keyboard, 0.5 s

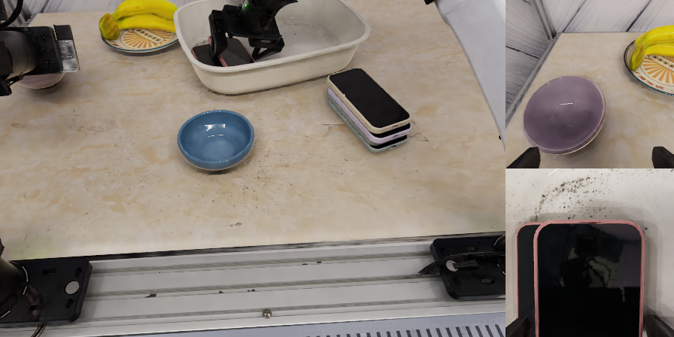R -41 379 629, -41 87 26, 88 31 35, 86. L -365 299 520, -25 44 86, 97 8 23, 87. Camera 410, -1 76 65, 100 2 0

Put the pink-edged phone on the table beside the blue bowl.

R> r4 x25
